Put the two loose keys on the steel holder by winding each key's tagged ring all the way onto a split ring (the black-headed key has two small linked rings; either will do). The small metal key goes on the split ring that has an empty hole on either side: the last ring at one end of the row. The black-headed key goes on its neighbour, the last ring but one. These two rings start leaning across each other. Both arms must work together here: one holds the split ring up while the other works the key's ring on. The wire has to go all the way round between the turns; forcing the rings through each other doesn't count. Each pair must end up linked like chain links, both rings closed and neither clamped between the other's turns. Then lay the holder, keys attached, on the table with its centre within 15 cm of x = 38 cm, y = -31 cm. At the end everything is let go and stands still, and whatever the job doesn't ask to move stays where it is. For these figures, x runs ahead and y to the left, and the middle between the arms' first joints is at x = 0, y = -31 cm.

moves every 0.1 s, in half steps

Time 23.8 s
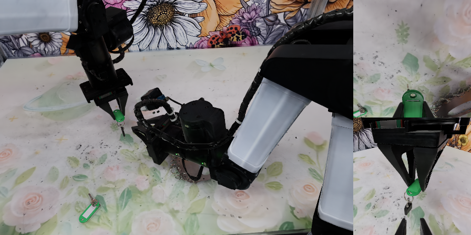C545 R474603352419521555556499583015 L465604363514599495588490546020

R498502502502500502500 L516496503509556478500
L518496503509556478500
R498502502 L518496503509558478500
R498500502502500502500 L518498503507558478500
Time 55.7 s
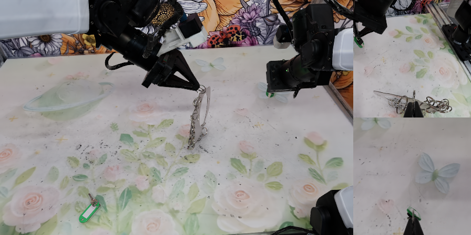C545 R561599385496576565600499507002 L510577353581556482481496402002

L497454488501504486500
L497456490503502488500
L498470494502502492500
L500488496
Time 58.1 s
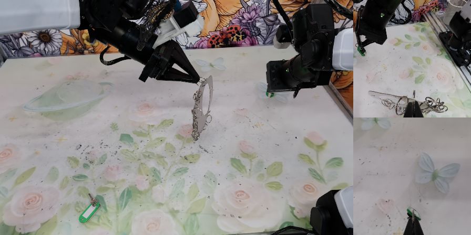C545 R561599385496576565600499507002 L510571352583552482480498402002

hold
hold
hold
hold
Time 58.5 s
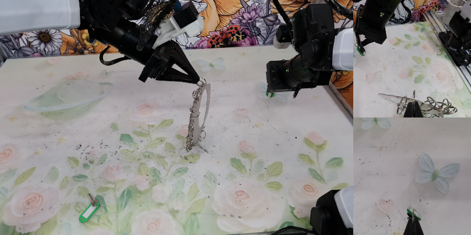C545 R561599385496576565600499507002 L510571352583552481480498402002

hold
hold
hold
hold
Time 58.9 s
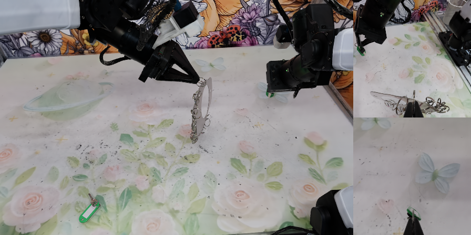C545 R561599385496576565600499507002 L510571352583552481480498402002

hold
hold
hold
hold
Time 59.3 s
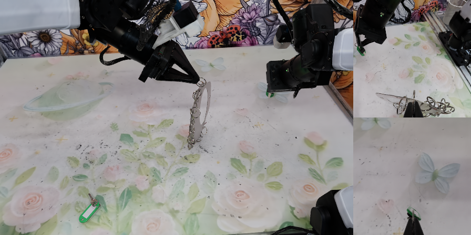C545 R561599385496576565600499507002 L510571352583552481480498402002

hold
hold
hold
hold
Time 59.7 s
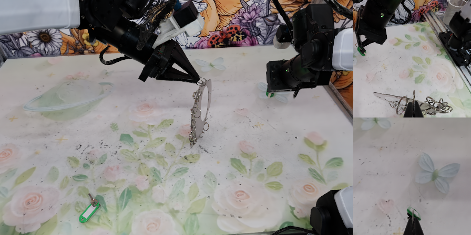C545 R561599385496576565600499507002 L510571352583552481480498402002

hold
hold
hold
hold
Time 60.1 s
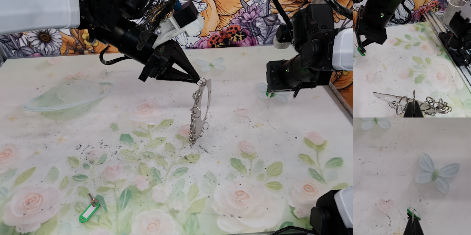C545 R561599385496576565600499507002 L510571352583552481480498402002

hold
hold
hold
hold
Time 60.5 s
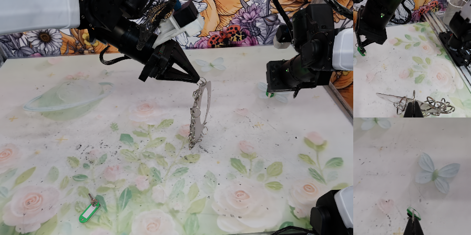C545 R561599385496576565600499507002 L510571352583552481480498402002

hold
hold
L494500498500498500500
L488500497500496500500
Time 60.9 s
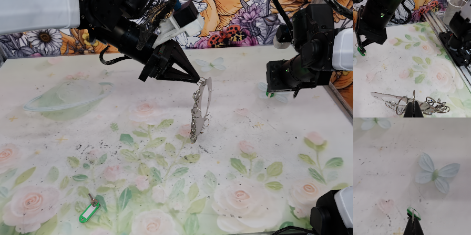C545 R561599385496576565600499507002 L510571352583552482480498402002

L470500496500490500500
L454500492500484500500
L433492486502474498500
L423478488504468496500
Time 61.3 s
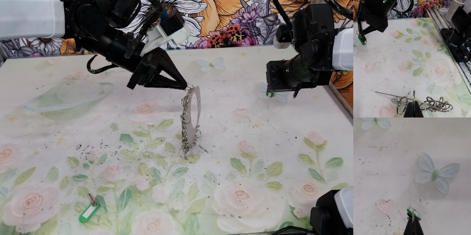C545 R561599385496576565600499507002 L502574350584553487487495401002

L414474491506464496500
L414478495506462496500
L432488498506468498500
L432494496504468500500
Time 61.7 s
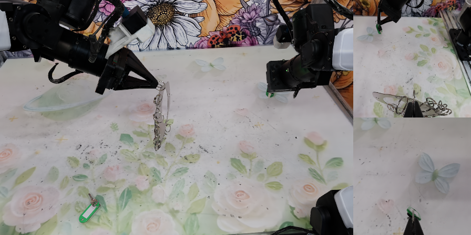C545 R561599385496576565600499507002 L489571349585552502504497400002

L428496496504466500500
L426498494502468500500
L420494494502466500500
L418496494502464500500
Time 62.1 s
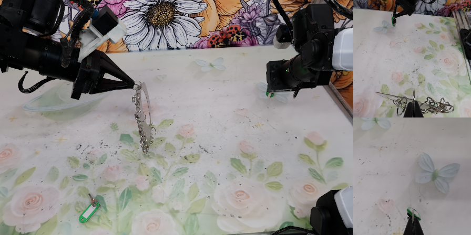C545 R561599385496576565600499507002 L478571348584552516520498402002

L424502492502466500500
L422504490502466502500
L420504490500464502500
L432508492498470502500
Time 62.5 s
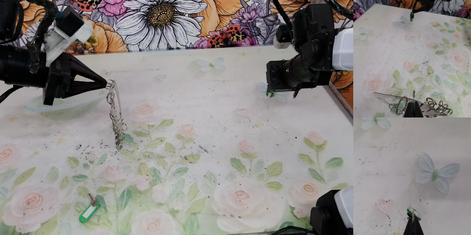C545 R561599385496576565600499507002 L465569348580551532537500407002

L431510488496470502500
L429514486496470502500
L427518484494470502500
L435516482494472502500
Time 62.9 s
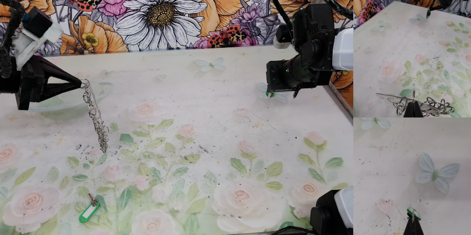C545 R561599385496576565600499507002 L454569347574550544551501414002

L457516486494480502500
L471518486494486502500
L496528496494488502500
L512536505494488502500
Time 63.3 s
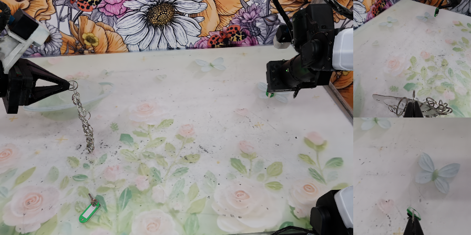C545 R561599385496576565600499507002 L450570346571551548556499417002

L525540513496486502500
L529532522500486500500
L536526534504486500500
L542522544506486498500
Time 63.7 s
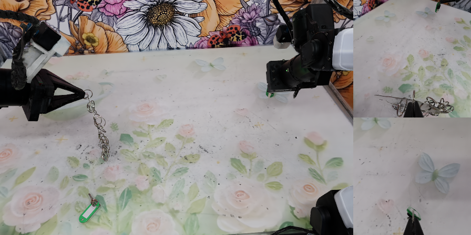C545 R561599385496576565600499507002 L456576348570554547558497418002

L549520549508488498500
L549518551508488496500
L549522553510488497500
L551524553510488495500
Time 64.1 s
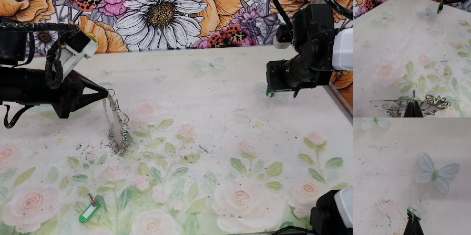C545 R561599385496576565600499507002 L466580354570553548558497419002

L549532549510488495500
L546542545506488496500
L526536531504488498500
L519540525502488500500
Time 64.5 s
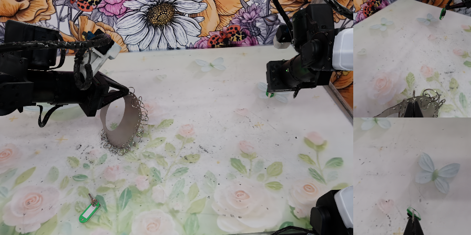C545 R561599385496576565600499507002 L474584360571550550559498419002

L517538521504490498500
L523534519506492496500
L515526515504492498500
L511520511504492498500
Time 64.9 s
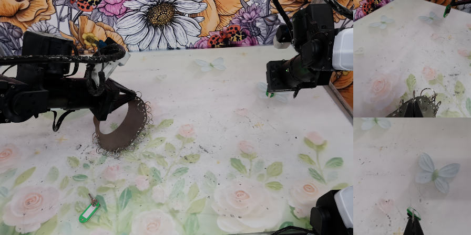C545 R561599385496576565600499507002 L477589362570550551560498420002

L509516511506492496500
L511518511506494496500
L510518509504494498500
L510518507504494498500
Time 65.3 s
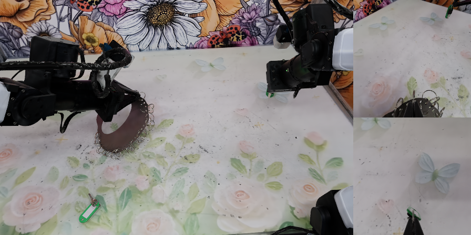C545 R561599385496576565600499507002 L479591364570548552560499420002

L510516507504494498500
L510518507504494498500
L506514504502494498500
L502510500502494498500
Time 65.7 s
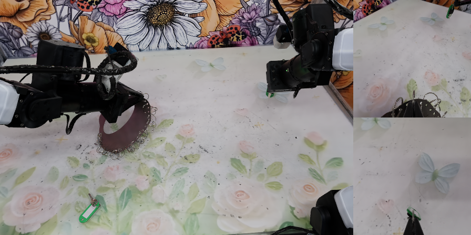C545 R561599385496576565600499507002 L480593365571548552560499420002

L498506498
L498506498
L498506498
L498506498
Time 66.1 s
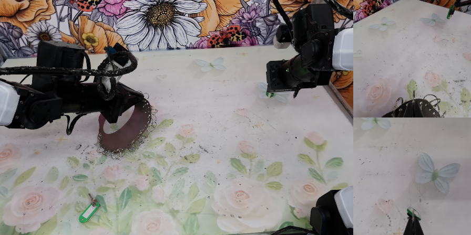C545 R561599385496576565600499507002 L480593365570547553561499421002

L498506498
L498504498
hold
hold
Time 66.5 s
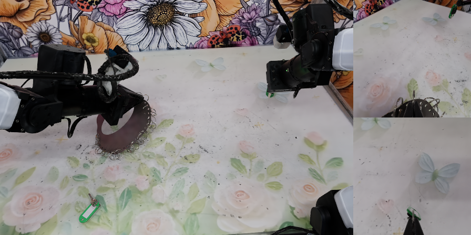C545 R561599385496576565600499507002 L480594365569547555562499422002

hold
hold
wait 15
R475500483502490500500 L510520507502502498500
R450500465502482502500 L519540511504502496500
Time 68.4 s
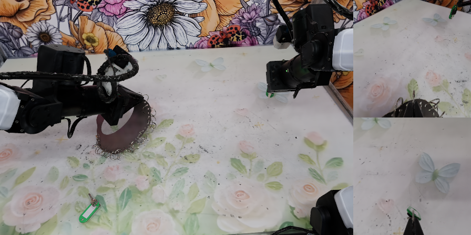C545 R560599384495576565600499508002 L480594365570546555562500422002

R448500461502480502500 L521546513
R438498457504478502500 L525556517504500494500
R436502452502476500500 L527550523506498492500
R442508457500478500500 L523538523508498492500
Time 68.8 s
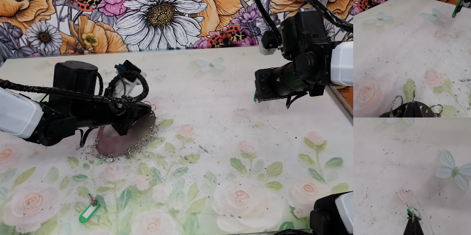C545 R550599378487574566598500520002 L484604366571545554561499420002

R442504457500478500500 L517536521509496490500
R440506453500478500500 L513532521511496489500
R446508455500480500500 L511530519511496491500
R447510451500480500500 L511534519509496490500
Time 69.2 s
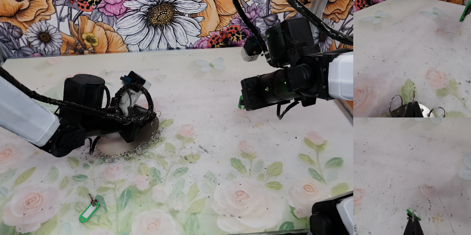C545 R540598372478573565594499533002 L486610367573542555561499420002

R445510449500480500500 L513534519511496489500
R452512455498482500500 L509530517511496491500
R450512453500478502500 L505524512508496492500
R451516451500474504500 L501512510508496492500
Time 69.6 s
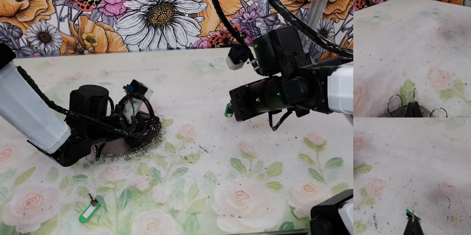C545 R531600365470572562590499544002 L488614368574537556561500421002

R462516458500480504500 L501508510506496494500
R450512457504474508500 L498518506502496496500
R442510455505468510500 L498524506
R450508461504472508500 L498524504
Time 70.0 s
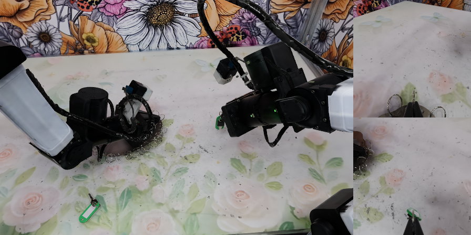C545 R523603357460572557583502556002 L488614369574534557561500421002

R448508465506468508500 L496522504
R442510469507466510500 L496518504
R435522480505462514500 L496518504
R432526498505462518500 L496518502
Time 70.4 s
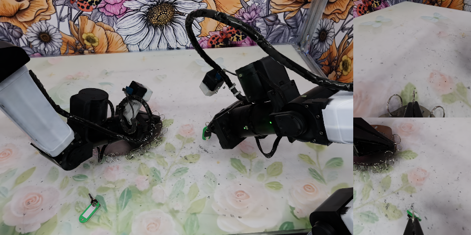C545 R515606352449570550573504568002 L488615369575534557561500421002

R433528522505462520500 L496518502
R434526534507462524500 L496516502
R434520540508462529500 L496512502
R429512544512460531500 L498506500
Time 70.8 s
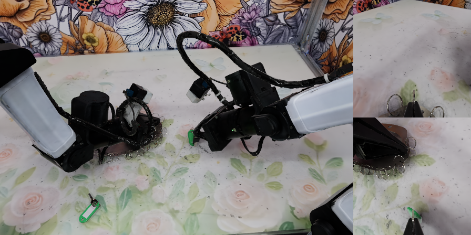C545 R507614357436566540561512578002 L488617369574534558562499421002

R436498537511470523500
R448496529509480515500
R455488522507486510500
R456486528508492508500
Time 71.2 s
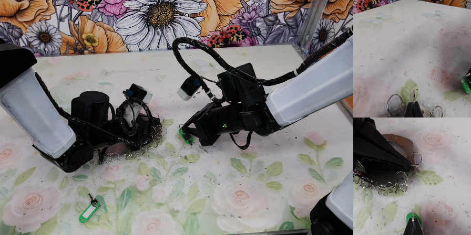C545 R501616362429561536554514583002 L488617369574534558562499421002

R465486518506492506500
R469492514504494504500
R473494515502496504500
R471498514
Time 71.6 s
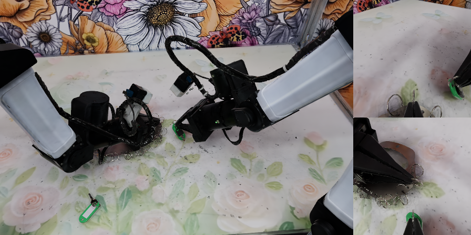C545 R497615364428560535552513584002 L488617369574534558562499421002

R479498511
R481498511
R481498513
R477498515
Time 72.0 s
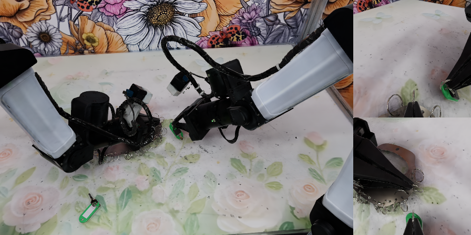C545 R495616366427559535551513585002 L488617369574535558562499421002

R477498515
R481498513
R487498509
R490498507
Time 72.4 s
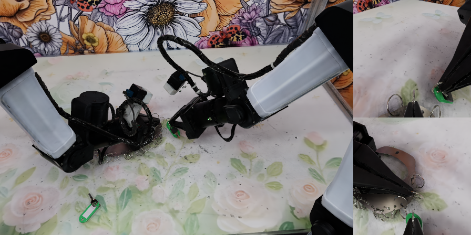C545 R493616367427559535551513585002 L488617369574535558562499421002

R492496506
R492496506
R492498506
R494498504
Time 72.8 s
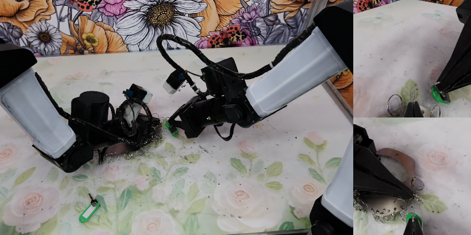C545 R493615367427559535551513585002 L488617369574535558562499421002

R496500502
hold
hold
hold
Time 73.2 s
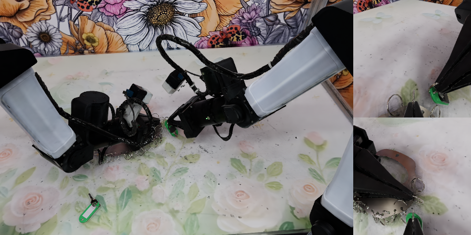C545 R492615368427558535551513585002 L488617369574535558562499421002

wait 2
R496502502
R494502504
R490504505
R490504505
R490504505
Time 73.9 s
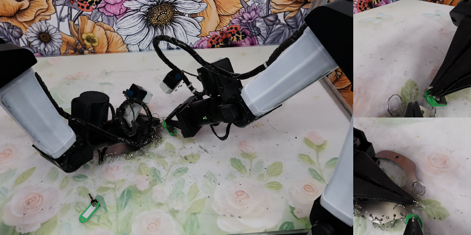C545 R491616368427559535551513585002 L488617369574535558562499421002

R490504505
R494502504
hold
hold
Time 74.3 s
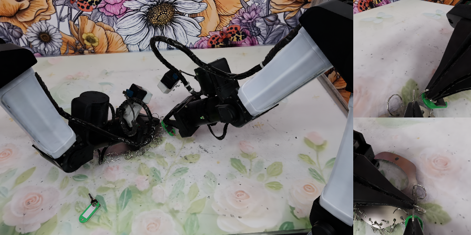C545 R490616369427558535551513585002 L488617369574535558562500422002

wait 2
R500502502
hold
R498504504
R498504504
R500504504
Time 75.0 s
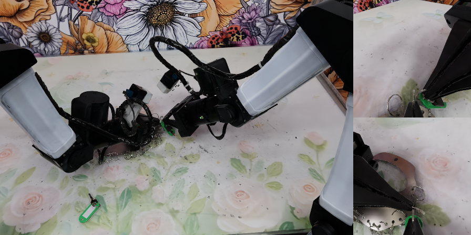C545 R489617369427558535551513585002 L488617369574535558562500422002

hold
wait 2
R500502502
hold
R500504502
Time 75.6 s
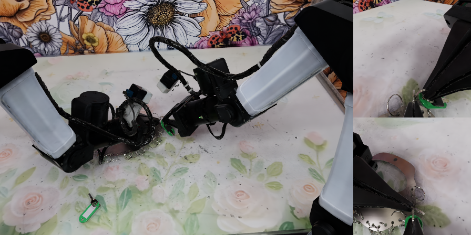C545 R489617370427558535551513585002 L487617369573535559563500422002

R500504502
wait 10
R500500500
R502500502
hold
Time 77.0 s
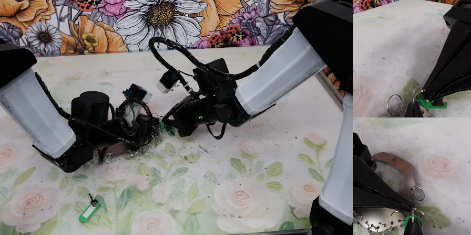C545 R489617370427558535551513585002 L487617370573535559563500422002

hold
R500500502
R502500502
hold
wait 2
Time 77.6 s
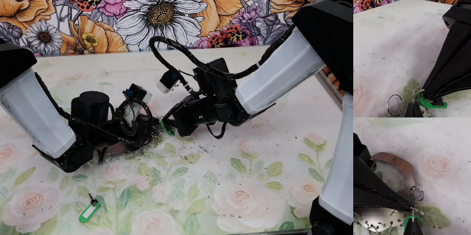C545 R489617370426558534551514585002 L487617370573535559563500422002

hold
R502500502
hold
R502500504
R502500504
R502498506
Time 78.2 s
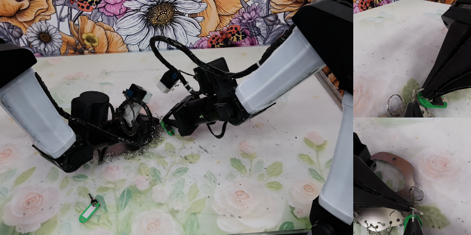C545 R489617370426558534550514585002 L487617370573535559563500422002

R504498506
R504498506
R504498506
R504498506
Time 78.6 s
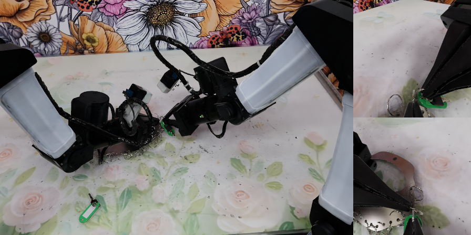C545 R489617370426559533550514586002 L487617369573535558562500422002

R502498506
R502498506
R502498506
R502498506
R502496506
R502496506
R500496504
R500496504
R500496504
R500496504
R500496504
R502496506
R502496506
R504496506
R504496508
R506496508
R506496508
R504496508
R504498508
R504498508
